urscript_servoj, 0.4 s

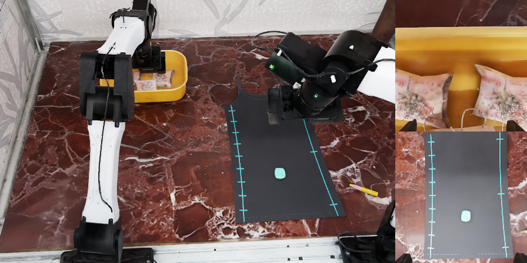R joints 54 84 88 -80 18 51, 214 -101 236, 40 1 -92, 1 -100 -1, 93. L joints -8 140 125 -59 -3 -8, 539 235 54, 29 1 -96, 0 -100 -1, 76. Camera -315 130 883, 61 -3 -79, -5 -100 0
servoj([0.9503, 1.4645, 1.5434, -1.3980, 0.3200, 0.8961]) # right
rq_move(1) # right
servoj([-0.1426, 2.4353, 2.1801, -1.0214, -0.0560, -0.1459]) # left
rq_move(46) # left

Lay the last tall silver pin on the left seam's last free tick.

servoj([0.9449, 1.4591, 1.5535, -1.4119, 0.3393, 0.8751]) # right
servoj([-0.1459, 2.3683, 2.1912, -1.0568, -0.0611, -0.1490]) # left
rq_move(44) # left
